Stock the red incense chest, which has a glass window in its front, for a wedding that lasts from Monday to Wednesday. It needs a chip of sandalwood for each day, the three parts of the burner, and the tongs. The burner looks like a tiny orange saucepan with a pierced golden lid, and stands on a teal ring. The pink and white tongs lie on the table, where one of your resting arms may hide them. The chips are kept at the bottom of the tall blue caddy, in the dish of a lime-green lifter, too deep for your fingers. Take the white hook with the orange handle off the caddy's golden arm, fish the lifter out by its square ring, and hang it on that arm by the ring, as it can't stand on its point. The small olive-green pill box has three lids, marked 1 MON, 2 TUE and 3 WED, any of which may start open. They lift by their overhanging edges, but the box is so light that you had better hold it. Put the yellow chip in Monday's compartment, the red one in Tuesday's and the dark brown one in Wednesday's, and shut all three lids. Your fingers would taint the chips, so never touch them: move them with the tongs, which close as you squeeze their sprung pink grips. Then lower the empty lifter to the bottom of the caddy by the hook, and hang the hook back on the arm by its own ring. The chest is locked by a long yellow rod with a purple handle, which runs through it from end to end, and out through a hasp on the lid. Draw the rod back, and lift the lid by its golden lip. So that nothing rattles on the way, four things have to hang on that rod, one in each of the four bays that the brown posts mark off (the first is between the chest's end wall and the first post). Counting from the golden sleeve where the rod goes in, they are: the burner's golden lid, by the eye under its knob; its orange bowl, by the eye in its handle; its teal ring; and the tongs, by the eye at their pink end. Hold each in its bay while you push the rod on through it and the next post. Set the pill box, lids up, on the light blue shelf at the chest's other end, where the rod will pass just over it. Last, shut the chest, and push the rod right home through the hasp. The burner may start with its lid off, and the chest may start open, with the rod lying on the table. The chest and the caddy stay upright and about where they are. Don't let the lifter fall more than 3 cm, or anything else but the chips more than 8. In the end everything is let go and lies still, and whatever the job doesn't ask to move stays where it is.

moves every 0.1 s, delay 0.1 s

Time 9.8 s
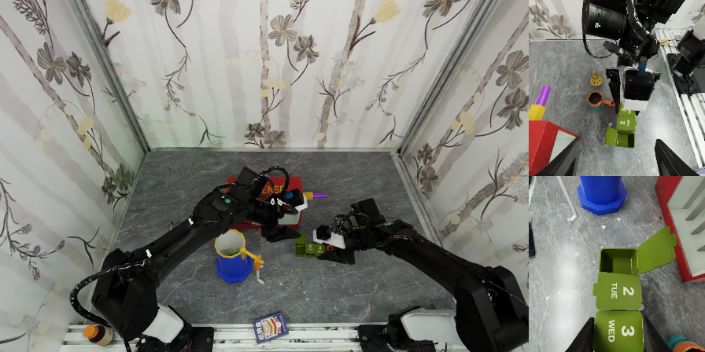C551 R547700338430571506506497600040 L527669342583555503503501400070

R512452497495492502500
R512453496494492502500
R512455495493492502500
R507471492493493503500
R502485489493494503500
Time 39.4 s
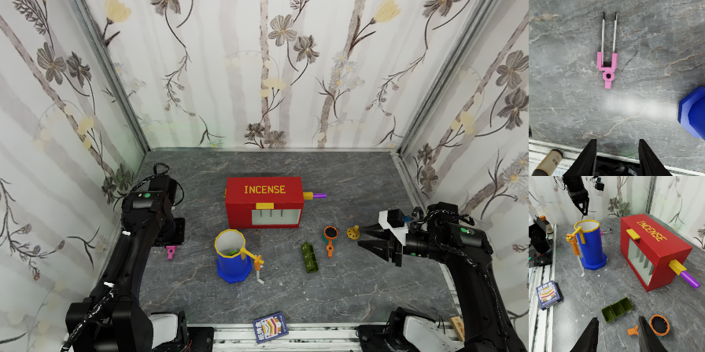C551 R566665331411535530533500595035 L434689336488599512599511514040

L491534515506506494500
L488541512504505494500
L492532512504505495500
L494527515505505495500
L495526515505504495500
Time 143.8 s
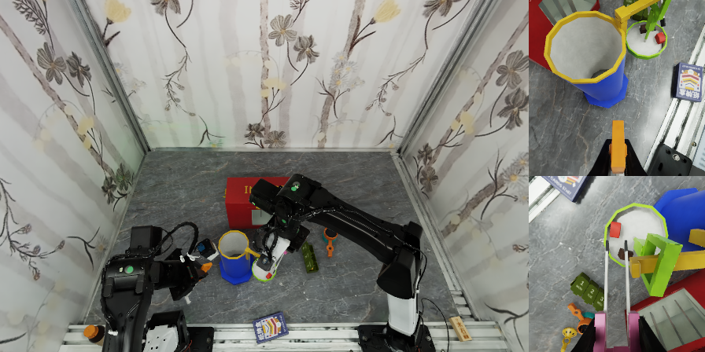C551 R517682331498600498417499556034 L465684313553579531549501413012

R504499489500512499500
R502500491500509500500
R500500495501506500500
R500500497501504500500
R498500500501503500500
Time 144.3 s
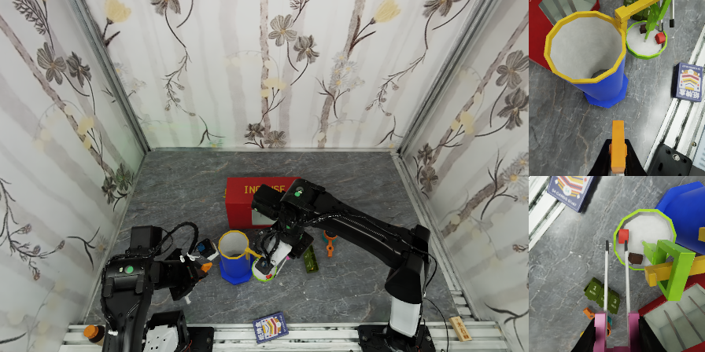C551 R519682327499600498424500565034 L465684313553579531549501413012

R497501500
R496502501
R496503501
R495504502
R494505502500501499500
R494505502
R495505502
R495505502
R495505501
R495505501
R495505501
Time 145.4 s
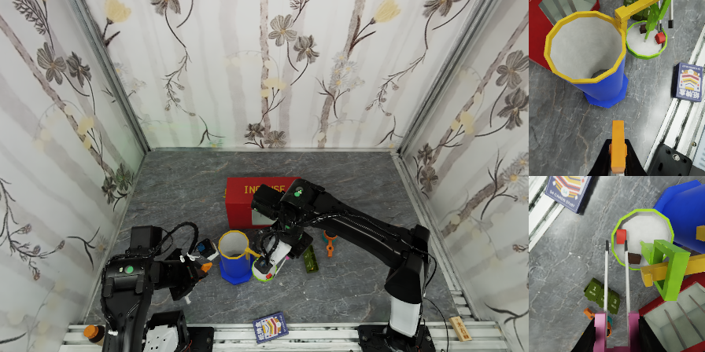C551 R519682327499600498425500566034 L465684313553579531549501413012

R497503501
R498501501
hold
hold
hold
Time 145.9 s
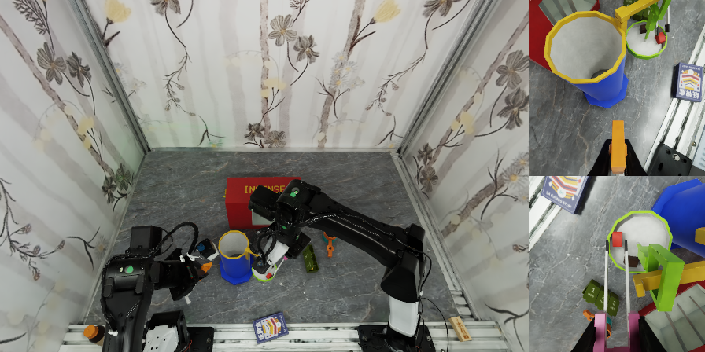C551 R518683328499600498425501567034 L465684313553579531549501413012

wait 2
R499500500
R497500499
R496500500501499501500
R497500500
R497500501
R497500503
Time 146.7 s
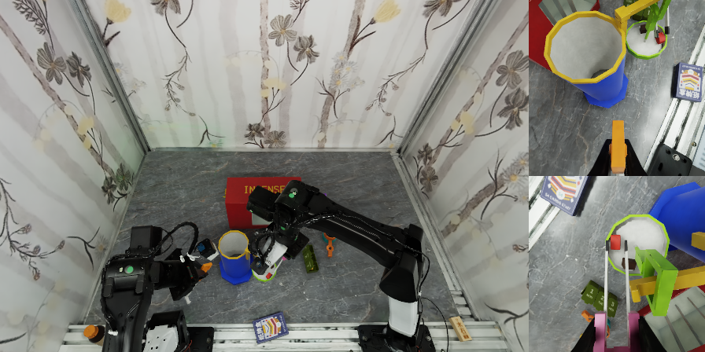C551 R517683327499600498425500566034 L465684313553579531549501413012

R496501503
R496501504
R497501503
R498500502
hold
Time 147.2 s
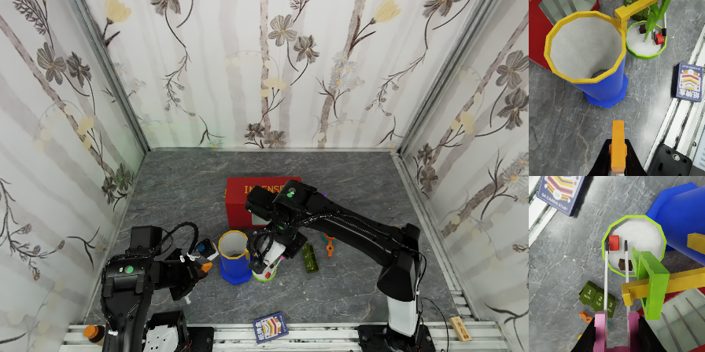C551 R516684328499600498425500566034 L465684313553579531549501413012

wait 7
R501501501
R501502501499501499500
R501503500
R501504500
R501504500
R501504500
R501504500499500499491
R501504500499500499491
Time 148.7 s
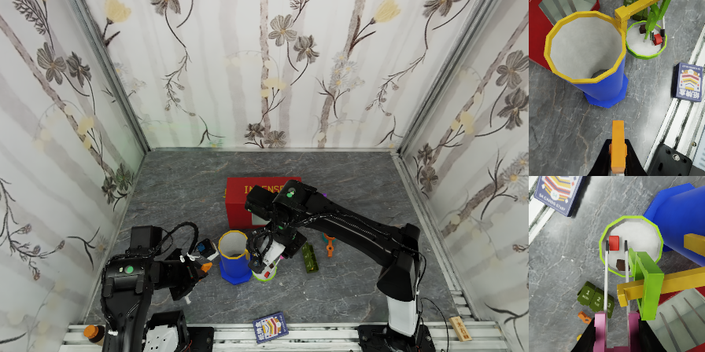C551 R515684328498600499425499566032 L465684313553579531549501413012

R500504500499500499494
R500504499
R501504499
R501503499
R501503499499500498507
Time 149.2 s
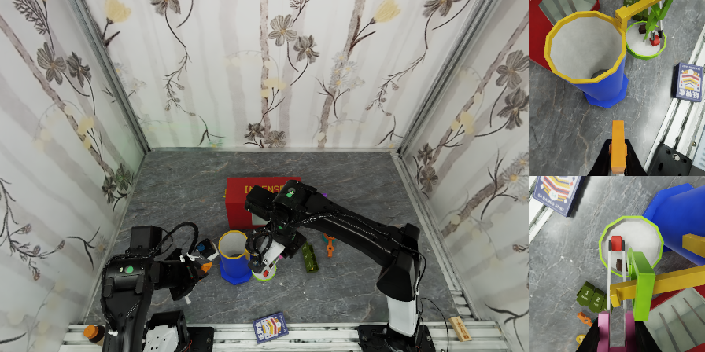C551 R515684328498600499425499566028 L465684313553579531549501413012

R501503498
R502503499
R502503500
R502503500
R502503500
R502502500
R503501500
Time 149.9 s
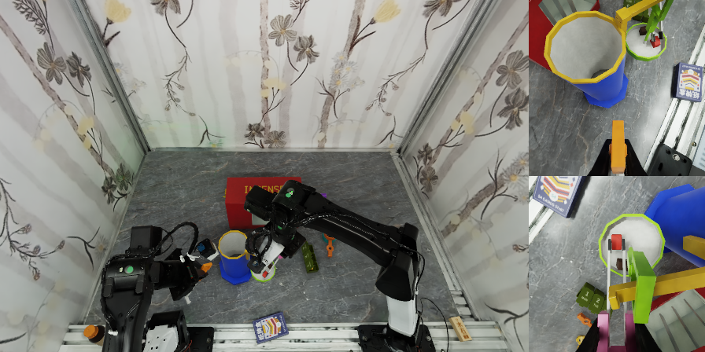C551 R515685328499600498425500566028 L465684313553579531549501413012

R502499500
R502499500
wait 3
R501497500501500501500
R501496500501500502500
R502494500502500503500
R502492500503501504500
R503490499504500505500
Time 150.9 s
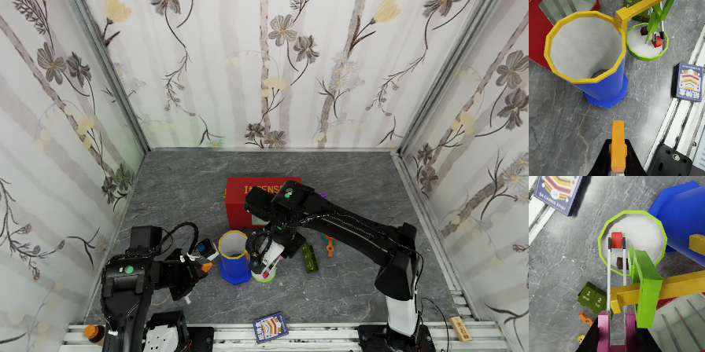C551 R515685328500600498425501566028 L465684313553579531549501413012

R503487498505500506500
R505484497505500507500
R506481496505500507500
R504482497504501507500
R501483498504500506500
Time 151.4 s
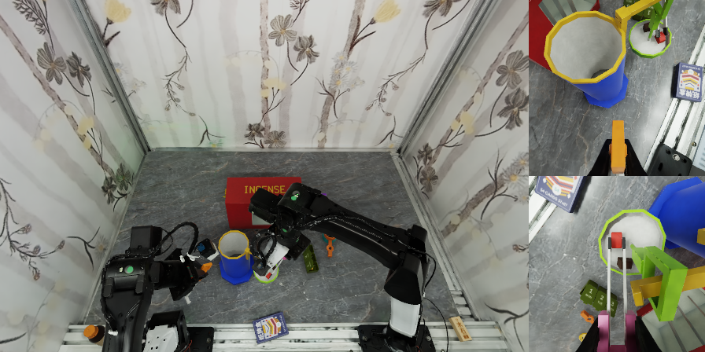C551 R518684328499600501425499566028 L465684313553579531549501413012

R498484499503500507500
R497485499503500507500
R497484499503500507500
R496484499503500507500
R496485499503500507500
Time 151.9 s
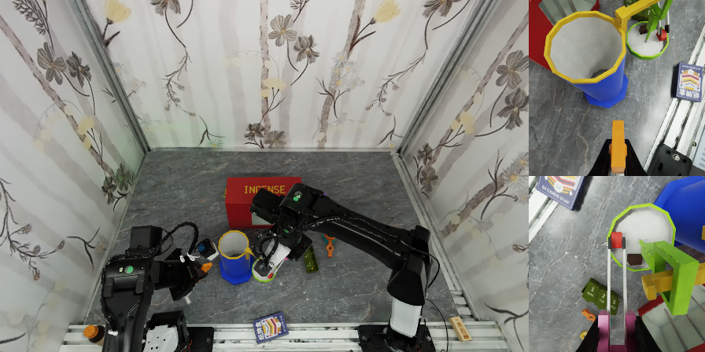C551 R519684327498600502425498566028 L465684313553579531549501413012

R496490499502500505500
R496496500501500503500
R496501499
R497502499
R498502499
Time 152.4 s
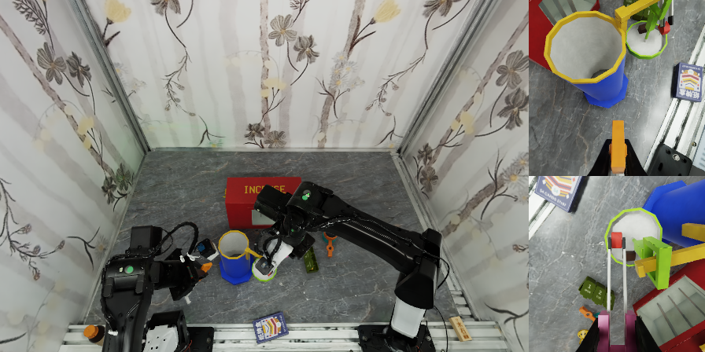C551 R518680327493600505426492566028 L465684313553579531549501413012

R499502499
R499502500
R499502500
R499502500
R499502500
R499502500
R499502500
R500502500
R500502500
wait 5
R505497503499502502500
R509495506499505505500
R517497506498511507500
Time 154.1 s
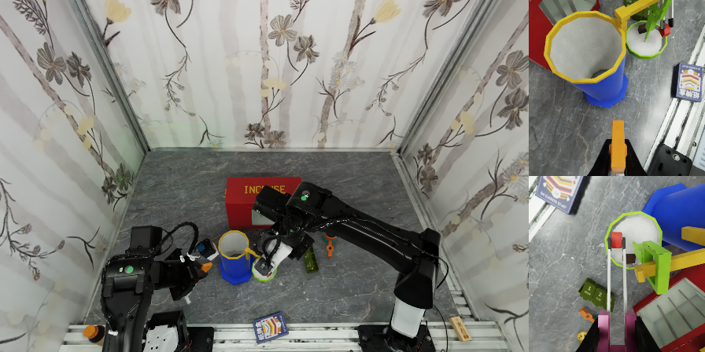C551 R518681327493600503426493566028 L465684313553579531549501413012

R524496505498517510500
R526493504498521513500
R522493502498522515500
R519496502497523515500
R517500502497523514500
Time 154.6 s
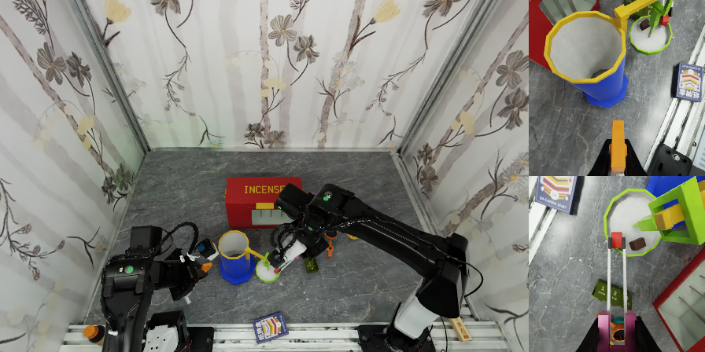C551 R528683328486599500442492581028 L465684313553579531549501413012

R516501503497523515500
R516500504498523516500
R517500505498523516500
R517501507498523516500
R519504508498522516500
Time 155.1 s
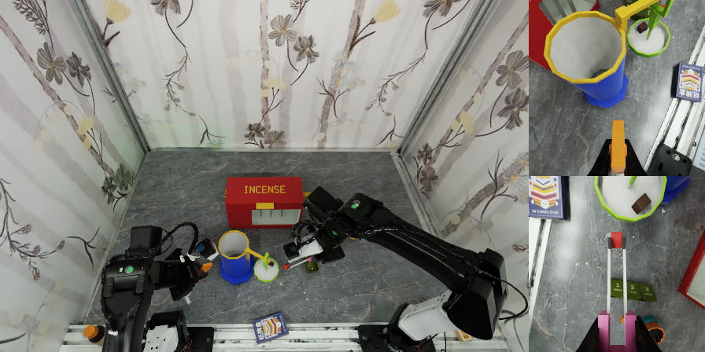C551 R538688327474597500470492595028 L465684313553579531549501413012

R520506509499521516500
R524509510499521516500
R525510512500521516500
R515504511501514513500
R515505511502514512500
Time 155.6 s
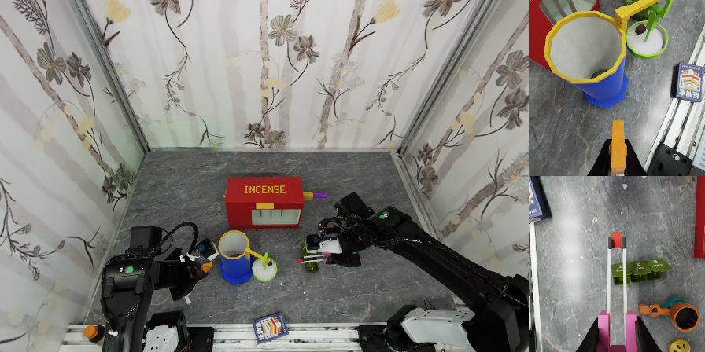C551 R551695329463593504500496600028 L465684313553579531549501413012

R518507513502516512500
R517507510502514511500
R520508511502516510500
R519509511503518511500
R519512509505520513500
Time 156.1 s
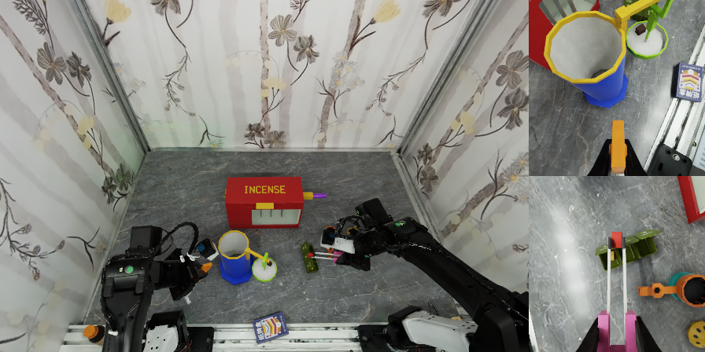C551 R560701331457590510522499598028 L465684313553579531549501413012

R517511510507521515500
R505509510510515516500
R497507512511510516500
R490507512512505515500
R487505514513502514500
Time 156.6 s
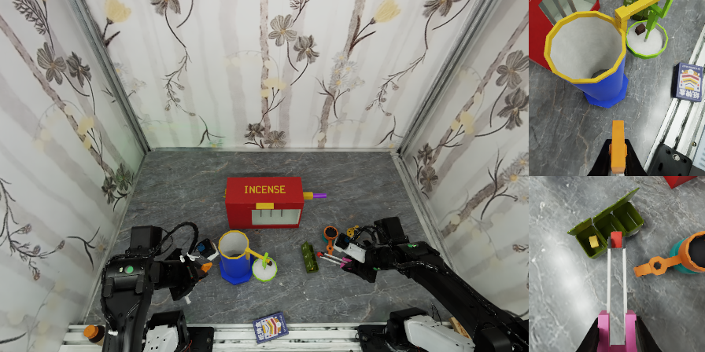C551 R567711330450584522543502590028 L465684313553579531549501413012

R488498514512501511500
R490495513510500509500
R492494510509500507500
R494498506506500506500
R495500503505500505500
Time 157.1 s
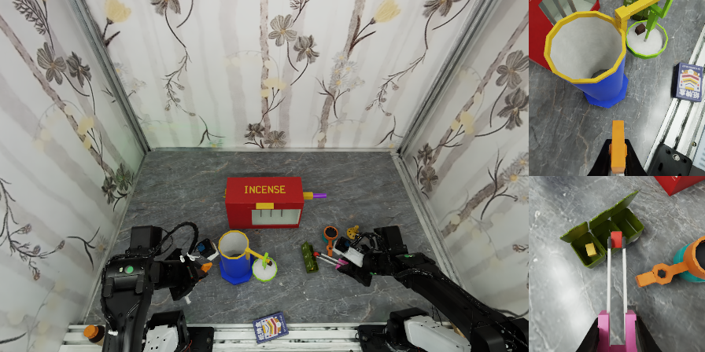C551 R565715331444578527545501589028 L465684313553579531549501413012

R496499504505500505500
R496499503504500505500
R496499503504500505500
R496498503504499504500
R497498503503500504500
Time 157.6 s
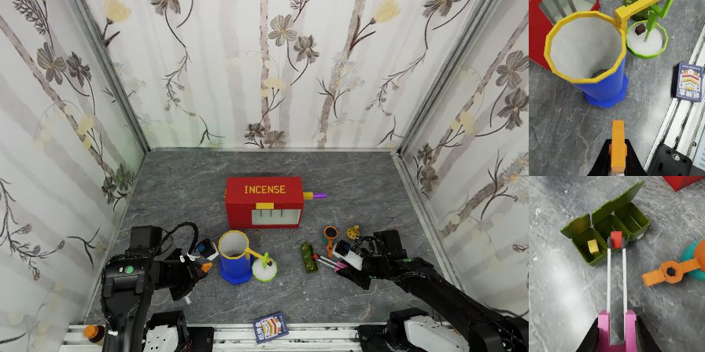C551 R564718329442577527545502589028 L465684313553579531549501413012

R497497503503500503500
R498497503503500503500
R498497503503500502500
R499497503503500502500
R499496503503500502500
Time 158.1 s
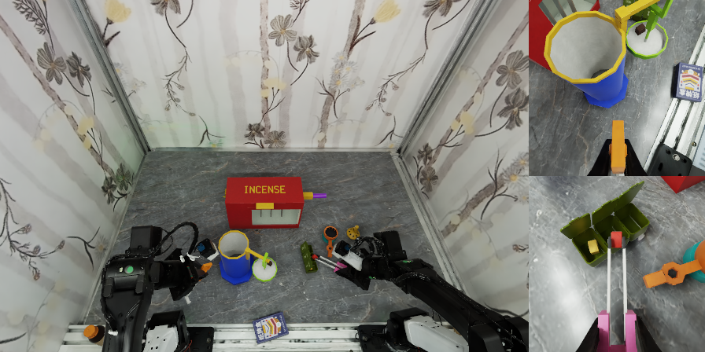C551 R564718329441576527545502589028 L465684313553579531549501413012

R499497503
R498496502
R498496503
R499496503
R499498502
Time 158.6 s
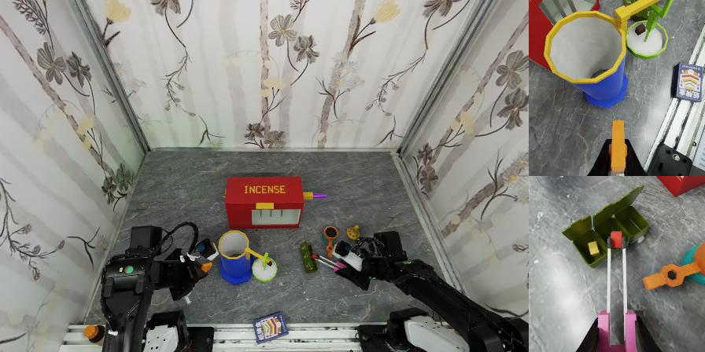C551 R563717330440575529544501590028 L465684313553579531549501413012

R499498501
hold
hold
hold
hold
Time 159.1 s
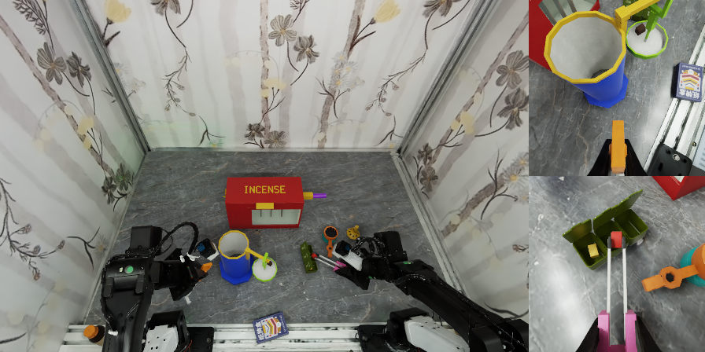C551 R563717330440574529544501590028 L465684313553579531549501413012

R497499503
R494498504500502500500
R492499505501501500500
R491499505
R496501505
R499505505
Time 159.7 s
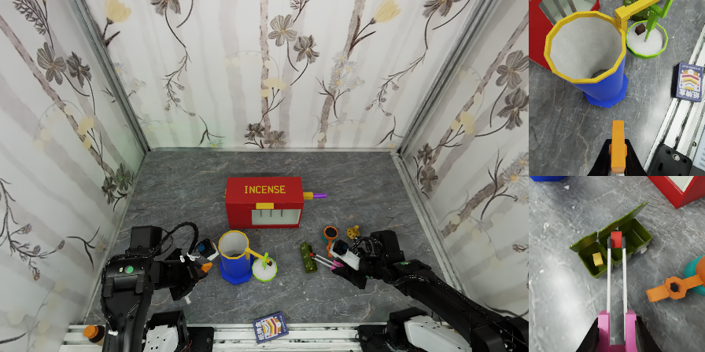C551 R560716330438573529543502590028 L465684313553579531549501413012

R501507505501502498500
R502511502500501497500
R502513499499501497500
R502512498499501497500
R503509500500501497500
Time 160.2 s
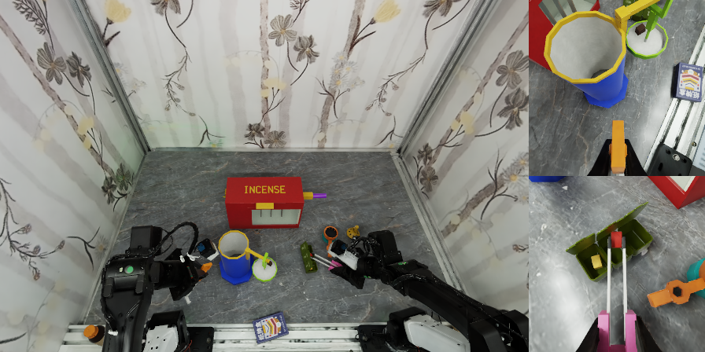C551 R559718330437572529544503590028 L465684313553579531549501413012

R503506501500501497500
R503506501500501497500
R503506501500501497500
R503506501500501497500
R503505501500501497500
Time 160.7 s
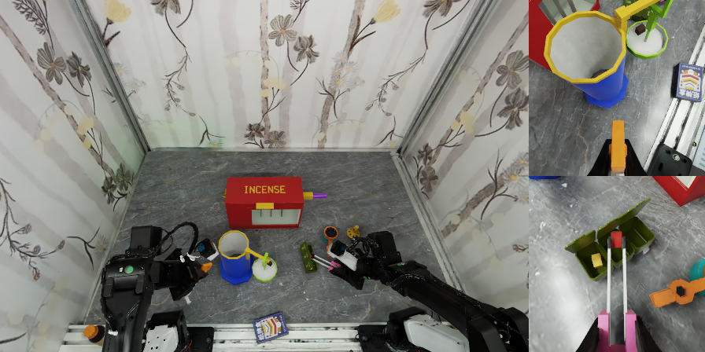C551 R559719330438573529544502590028 L465684313553579531549501413012

R502503500
R501502500
hold
hold
hold
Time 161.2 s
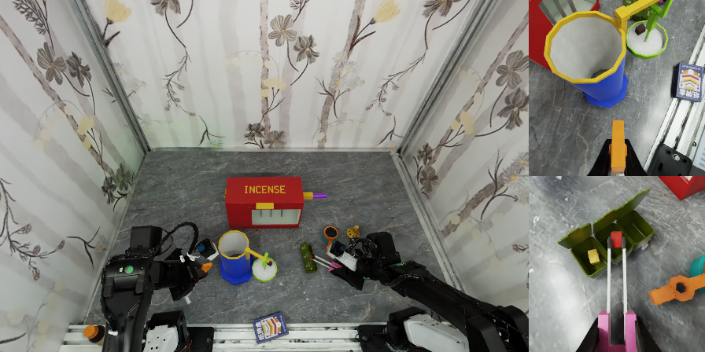C551 R560720330440574529545501589028 L465684313553579531549501413012

hold
R500499500500500500514
R500500500500500500505
hold
R500500500500500500495
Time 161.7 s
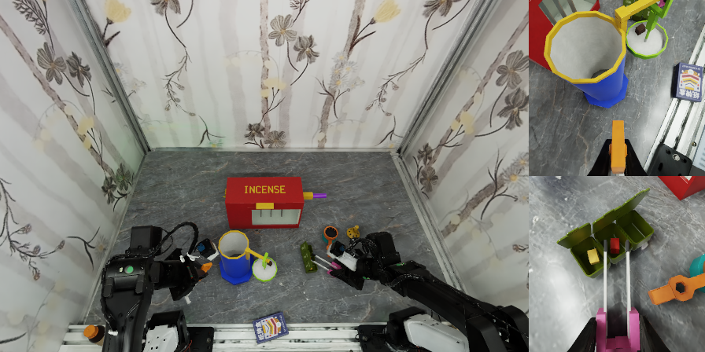C551 R560720331440574529545501589037 L465684313553579531549501413012

hold
hold
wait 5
R500500499500500500512
R500500499500500500512
R500500499500500500506
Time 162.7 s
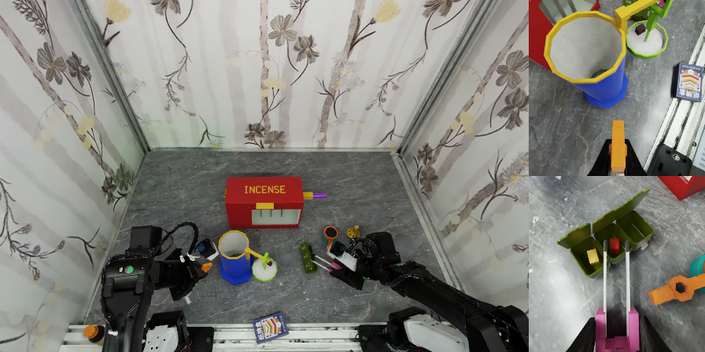C551 R560720331440574529545501589043 L465684313553579531549501413012

hold
hold
hold
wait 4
R498499502502499503500
R496498504505498506500
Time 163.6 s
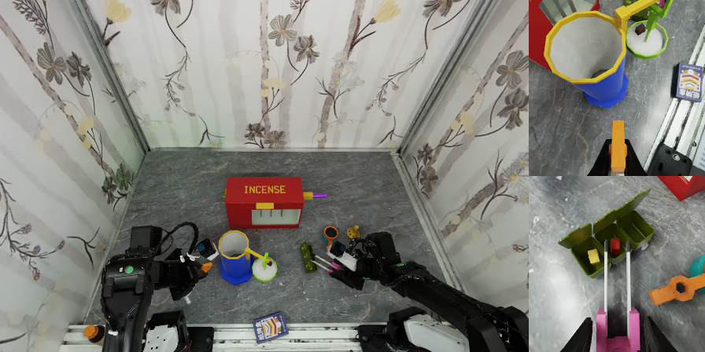C551 R560720330440574529545501589046 L465684313553579531549501413012

R496499505506497508500
R495498505506497509500
R495498506506497509500
R495498506507496509500
R496499504505496508500
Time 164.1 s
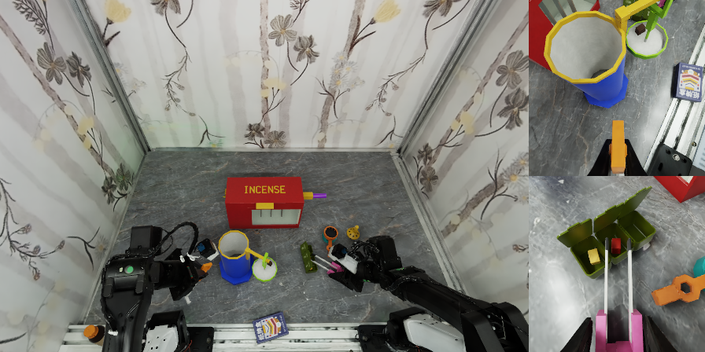C551 R560722330435569531544501590046 L465684313553579531549501413012

R497499502504497506500
R497500501503497505500
R498500500502498504500
R498500500502498504500
R498498501502498503500
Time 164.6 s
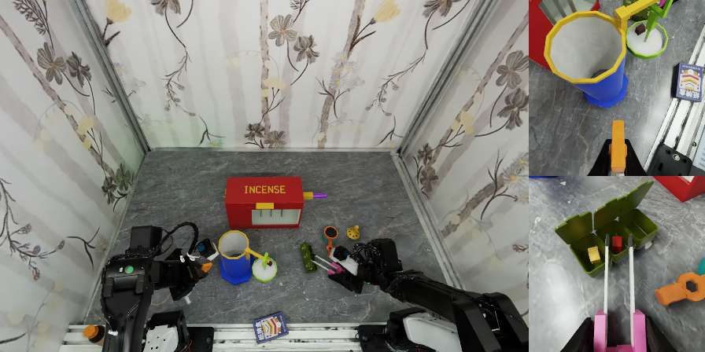C551 R560724330432566532544502590046 L465684313553579531549501413012

R498497501502498503500
R498497502502498502500
R498497501501498502500
R498497501501498502500
R499497501
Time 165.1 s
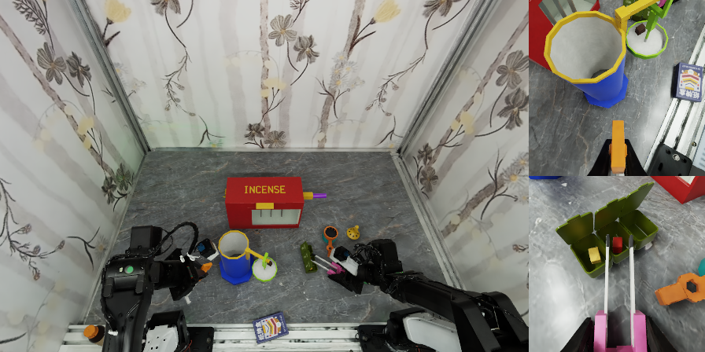C551 R559724330431565532543502590046 L465684313553579531549501413012

R499497501
R499498502
R499498501
R499498502
R500498502
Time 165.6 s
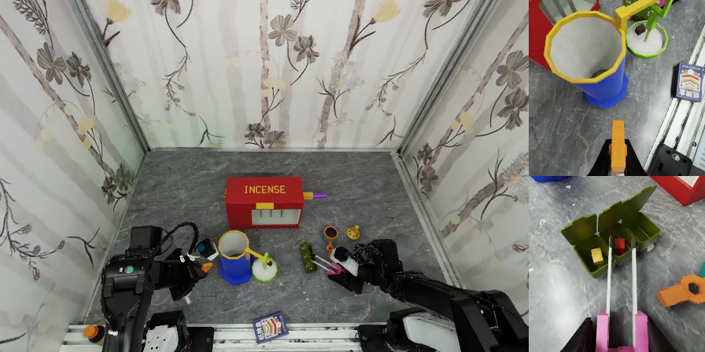C551 R559723330430564531542502591046 L465684313553579531549501413012

R500498502
R500498502
R500498502
R500498502501500500487
R500498502501500500487
R500499502501500500493
hold
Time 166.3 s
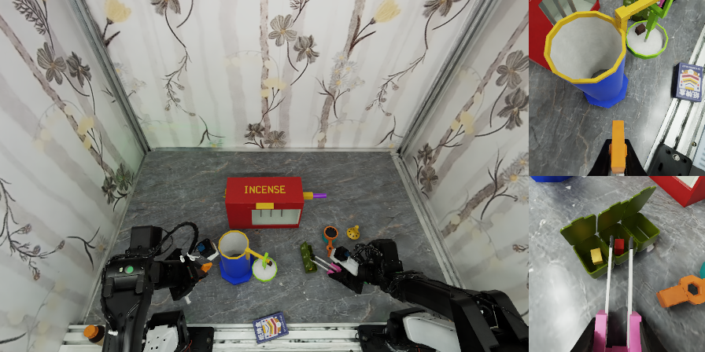C551 R559723330430564531542502591035 L465684313553579531549501413012

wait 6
R502497490496498500500
R504495480492497499500
R508489478492497499500
R511486477492498500500
R518487483489504497500
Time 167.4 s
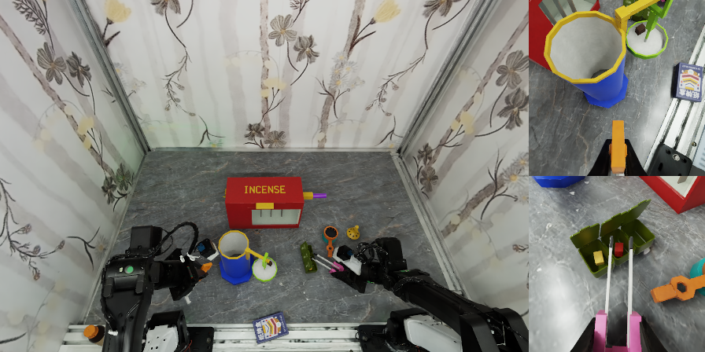C551 R561719329430564532542500591035 L465684313553579531549501413012

R522486488487510495500
R506479490488507491500
R492475491490502488500
R480471488488499484500
R481471488485502481500
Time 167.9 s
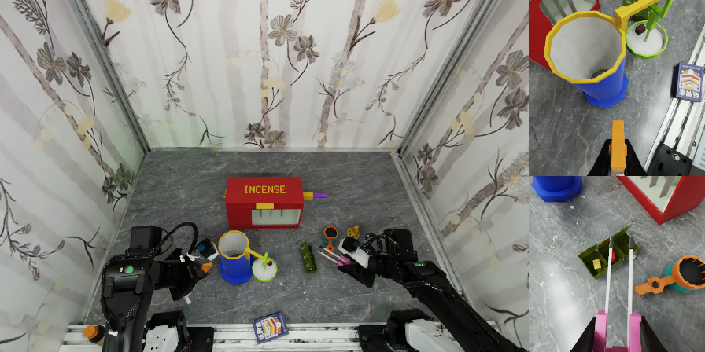C551 R562706330435569532544499590035 L465684313553579531549501413012

R491471488481507477500
R502472488479510474500
R508472490480514473500
R508471490482515474500
R499480485484512475500
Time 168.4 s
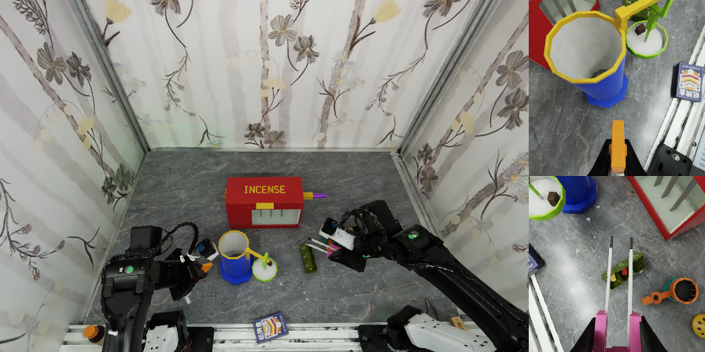C551 R552686330451584521543502590035 L465684313553579531549501413012

R490489482486508476500
R490498480488506479500
R488504479490506478500
R486505478491506477500
R484505479492505478500
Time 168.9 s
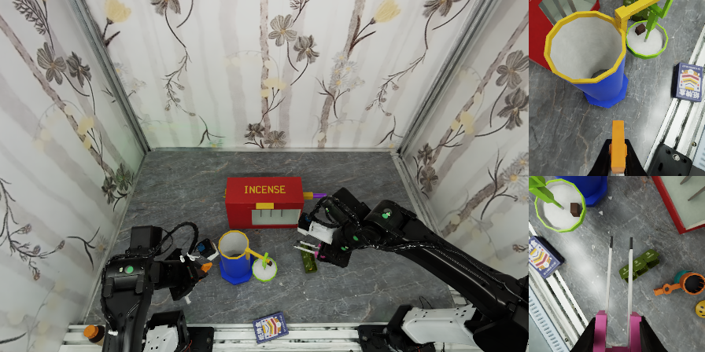C551 R541679325470595510544505590035 L465684313553579531549501413012

R483505484494505481500
R486505489496504484500
R487504491498503487500
R490504493499502489500
R494504494499501489500
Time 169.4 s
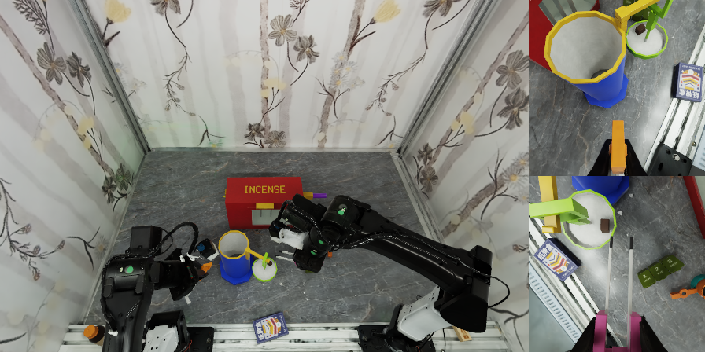C551 R528680320483599503544505590035 L465684313553579531549501413012

R502504496500502491500
R503505497500502492500
R505507497501502492500
R502508498501501492500
R502508499501501493500
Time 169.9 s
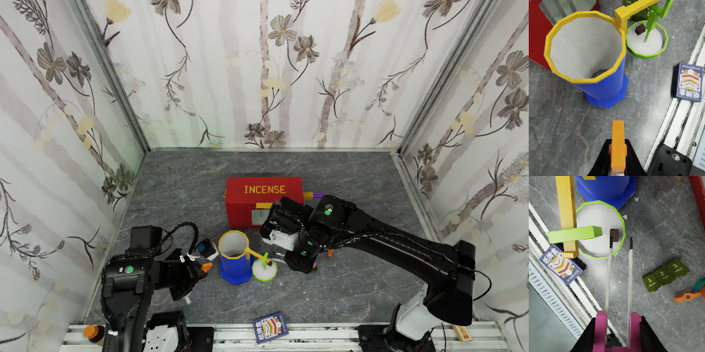C551 R524680319486599502544504590035 L465684313553579531549501413012

R502508500501501493500
R502508500501501493500
R500509500501501493500
R502508499501501494500
R504507499501501494500
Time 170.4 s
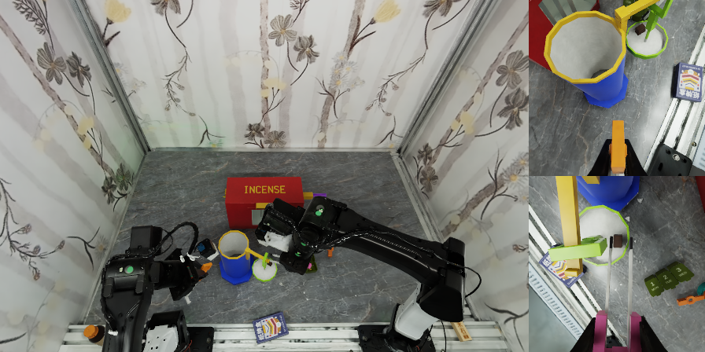C551 R522682319488599501544505590035 L465684313553579531549501413012

R506504500501501495500
R506504499501501495500
R506504500502501495500
R507504500502501494500
R506504500501500495500
R506503499501500496500
R505501499
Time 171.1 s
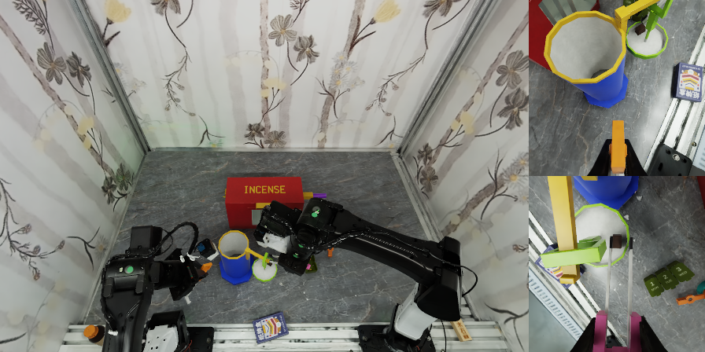C551 R522683319490600502544503590035 L465684313553579531549501413012

R504500499
R503500499
hold
hold
hold
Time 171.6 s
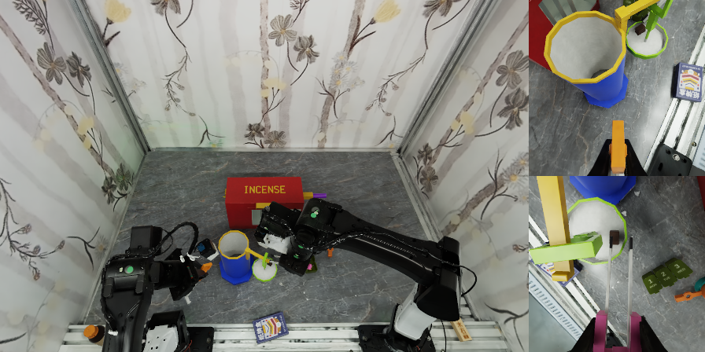C551 R523683319492600503544501590035 L465684313553579531549501413012

R499501498
R497501497499499500500
R496502496
R495503496499498499500
R495504497
R495505499
R496504500
R496503501
